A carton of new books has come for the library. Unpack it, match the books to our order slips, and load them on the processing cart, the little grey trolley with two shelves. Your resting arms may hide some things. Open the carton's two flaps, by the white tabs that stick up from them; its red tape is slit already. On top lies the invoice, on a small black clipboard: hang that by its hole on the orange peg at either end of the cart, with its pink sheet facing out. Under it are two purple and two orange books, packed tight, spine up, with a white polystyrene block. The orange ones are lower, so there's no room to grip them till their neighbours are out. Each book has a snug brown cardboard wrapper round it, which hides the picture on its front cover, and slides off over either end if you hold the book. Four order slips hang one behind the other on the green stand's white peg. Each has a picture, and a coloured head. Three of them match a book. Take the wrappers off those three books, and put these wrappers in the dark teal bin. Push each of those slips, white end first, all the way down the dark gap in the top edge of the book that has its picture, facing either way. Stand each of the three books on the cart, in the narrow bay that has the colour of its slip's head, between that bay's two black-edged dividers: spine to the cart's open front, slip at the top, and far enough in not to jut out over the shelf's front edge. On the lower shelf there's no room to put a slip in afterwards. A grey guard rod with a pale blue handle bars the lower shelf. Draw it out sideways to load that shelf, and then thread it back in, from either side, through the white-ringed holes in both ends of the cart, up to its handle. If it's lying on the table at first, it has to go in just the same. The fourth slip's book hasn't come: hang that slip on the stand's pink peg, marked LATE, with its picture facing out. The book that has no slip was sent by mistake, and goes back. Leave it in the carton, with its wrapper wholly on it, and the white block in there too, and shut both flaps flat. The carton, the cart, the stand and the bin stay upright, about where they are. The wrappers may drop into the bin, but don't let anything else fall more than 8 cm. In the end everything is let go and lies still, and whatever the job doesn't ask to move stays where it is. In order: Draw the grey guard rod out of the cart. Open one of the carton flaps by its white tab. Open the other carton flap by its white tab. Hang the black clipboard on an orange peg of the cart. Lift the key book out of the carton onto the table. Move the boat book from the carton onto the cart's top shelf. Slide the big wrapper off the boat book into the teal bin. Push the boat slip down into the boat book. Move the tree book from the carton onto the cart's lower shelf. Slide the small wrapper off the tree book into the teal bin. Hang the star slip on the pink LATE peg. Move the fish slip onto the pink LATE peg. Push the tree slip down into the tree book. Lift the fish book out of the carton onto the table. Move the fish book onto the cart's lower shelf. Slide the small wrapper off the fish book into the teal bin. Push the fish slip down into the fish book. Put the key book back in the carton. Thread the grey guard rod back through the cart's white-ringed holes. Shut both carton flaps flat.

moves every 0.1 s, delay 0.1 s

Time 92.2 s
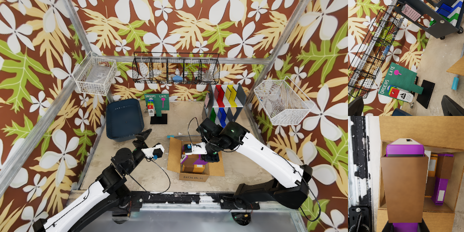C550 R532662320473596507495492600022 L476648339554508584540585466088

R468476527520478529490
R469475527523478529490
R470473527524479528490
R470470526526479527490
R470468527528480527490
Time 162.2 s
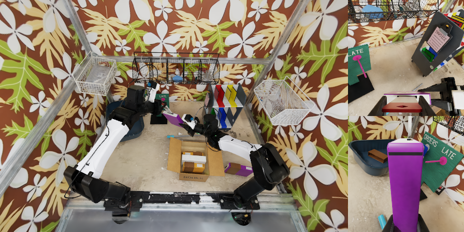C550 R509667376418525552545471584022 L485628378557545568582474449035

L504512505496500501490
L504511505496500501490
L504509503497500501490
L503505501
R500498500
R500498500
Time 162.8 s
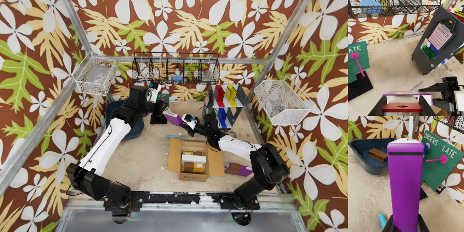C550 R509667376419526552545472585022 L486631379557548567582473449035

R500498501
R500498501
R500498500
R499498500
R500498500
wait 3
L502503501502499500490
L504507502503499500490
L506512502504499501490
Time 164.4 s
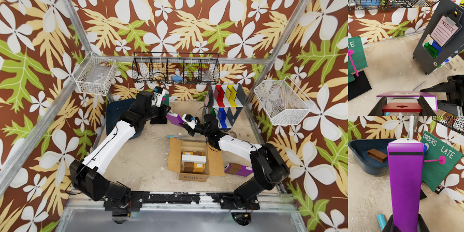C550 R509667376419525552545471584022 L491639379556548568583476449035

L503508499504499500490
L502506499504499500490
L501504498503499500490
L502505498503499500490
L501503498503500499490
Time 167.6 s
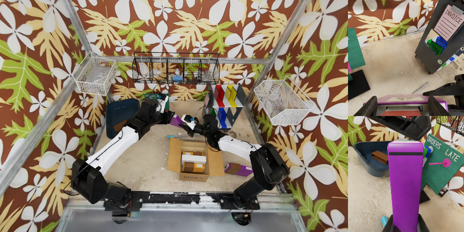C550 R507666374417524550543472586022 L493647379554546570584479450057

R505502506500503499490 L500497501
R505502506500503499490 L500497501
R505502505500503499490 L500497501
R505502505500503499490 L494494494500500500500
R504502505500503499490 L489492486
R504501504500503499490 L482484476
R503501503 L476476467501501500500
R502503502 L479475474
R515498497497507500490 L484479481509502502505
R527490493495513501490 L490488487514503506505
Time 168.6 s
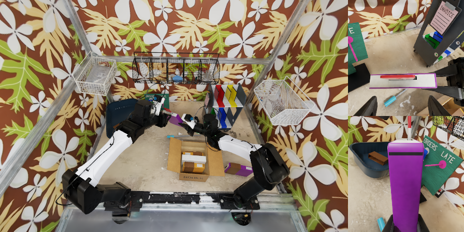C550 R508665376418523552545470584022 L488643371554548569583480448058

R532487489495516501490 L493493490515504507500
R537484485494518502490 L493488490518504507505
R537490485492518502490 L493480492522504507505
R539498484489519501490 L493477491524504507500
R529509488488514500490 L496476495520503504500
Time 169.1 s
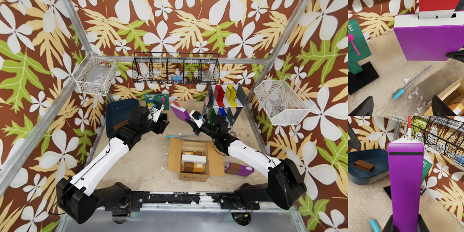C550 R519651372427516567561471573022 L485648365554548569580495441066

R530509488488514500490 L495477495520503505505
R531509488488515501490 L495479494521503506505
R535506486488517501490 L494482490522503507500
R538499485489518502490 L493480489523503507505
R539497485490519503490 L493478490524503507505
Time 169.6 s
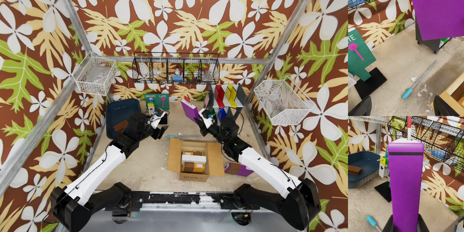C550 R528644368438516577573476564022 L484648361554544571576511436070

R536499488489518502490 L493478492523502507500
R536496490490519503490 L493480491524502507505
R538491491491519504490 L492480490524502508505
R535491492492518504490 L492481490523502507500
R536488492493518505490 L492479489524502507500
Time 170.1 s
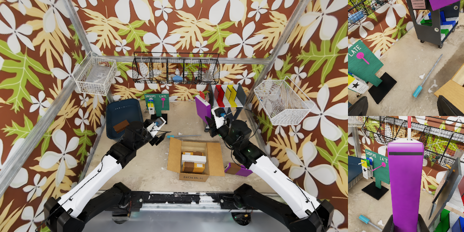C550 R543635363457516589588484546022 L482650355554537575567536434078

R537488494493519505490 L492481488525502508500
R533493496492517504490 L493481490522501507500
R536493499493519504490 L492482489523501508505
R536493501493519505490 L492482489523500508505
R531497501493517504490 L492484491520500506500
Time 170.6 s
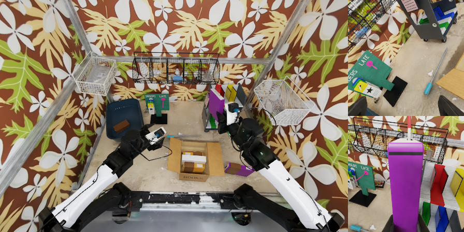C550 R554625361474515595596492527022 L481651349555529578556557440082

R529498503494516504490 L492483492519499505500
R525502505494514503490 L492482494519498504500
R523505507493513502490 L493483492518499503500
R520506508493512502490 L493482493516498502500
R515508506494509501490 L493480496514498500500
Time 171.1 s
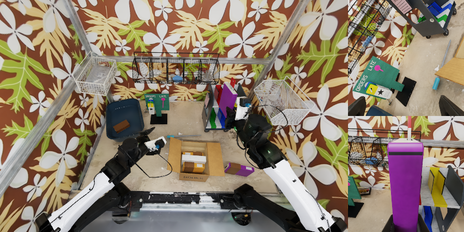C550 R564619362490515598599499510022 L479652344555524580545572448083

R510511504494506500490 L494482496514498500500
R506512502495504500490 L493484495514498500500
R503512502495502499490 L494484494514498501500
R502511502495502499490 L493483493514498500500
R502511502495502499490 L493482494514498500500
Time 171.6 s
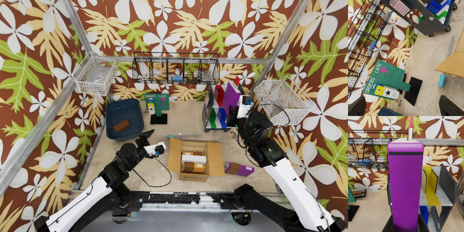C550 R567618363495516599600501505022 L478652341555519581539580455083

R502511502496502499490 L493483495512498499500
R501510501496501499490 L494483498510497497500
R501508500 L495483500508497496500
R501506500 L495483501506497495500
R500504501 L495482501506497494500
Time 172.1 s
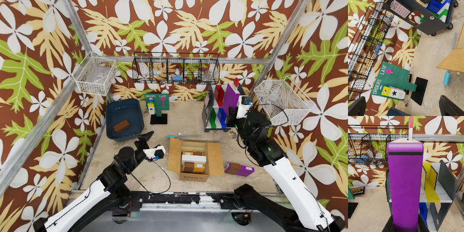C550 R567620363496519598600500504022 L477652339555516582534585460083

R500502501 L496482501506497494500
L496482501506497494500
L497484501505498494500
L497489501503499496500
L499494501502499497500
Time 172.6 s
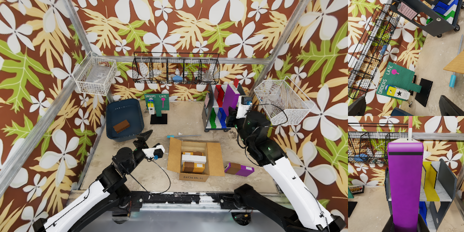C550 R568621363496520598600500504022 L477649340554510583538586465083

hold
hold
hold
L500502500
L500502500
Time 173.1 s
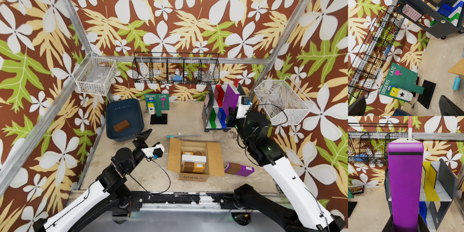C550 R568621363497520598600500504022 L476647340554508584540585467083

L500502500
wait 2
R499500507
R500498514501500500490
R500497520
R499493521
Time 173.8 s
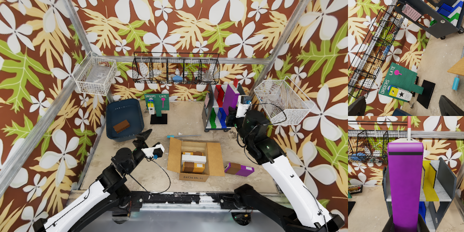C550 R568623366498522598600499502022 L476648340554508584540585466083

R498489520504499501490
R497485519506498501490
R497485519507498502490
R497486519507498502490
R496489517507498501490
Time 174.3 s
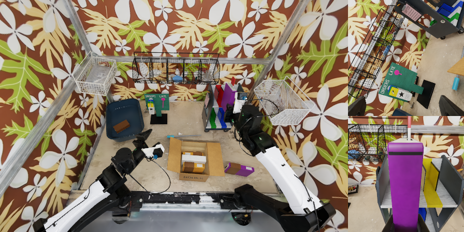C550 R569626374499524597600500501022 L476648340554508584540585466083

R496492515506498501490
R496493512505498500490
R497497510504499500490
R497500509503499500490
R497502509
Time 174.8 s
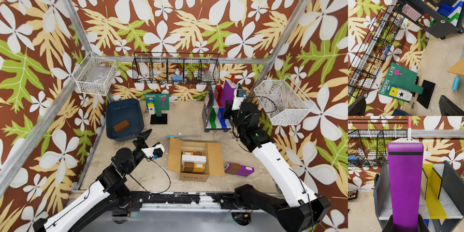C550 R569626379499521598600501501022 L476648340554508584540585466083

R498503509
R498503509
R498501506
R497498504
R497496502
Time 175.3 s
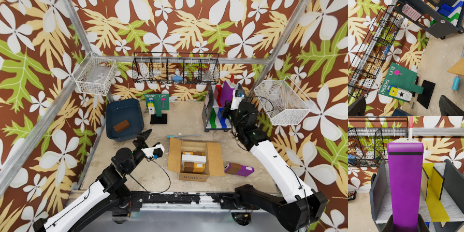C550 R569628381499521598600501501022 L476648340554508584540585466083

R498496502
R498497502
R498497502
R498498502
R498499501
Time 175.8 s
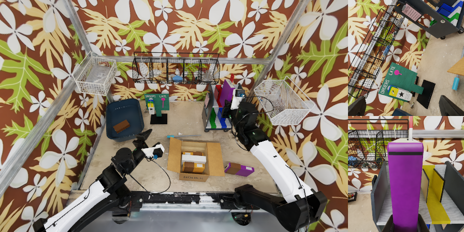C550 R569627381499519598600501501022 L476648340554508584540585466083

hold
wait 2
R498501500499499499490
R497502500
R497502500
hold
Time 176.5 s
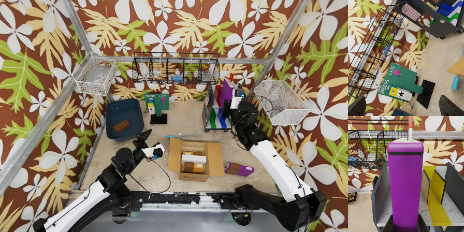C550 R568627382498519598600500502022 L476648340554508584540585466083

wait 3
R499499503
R498499507
R498498510
R499493511
R500488513503499501490
R501489515503499501490
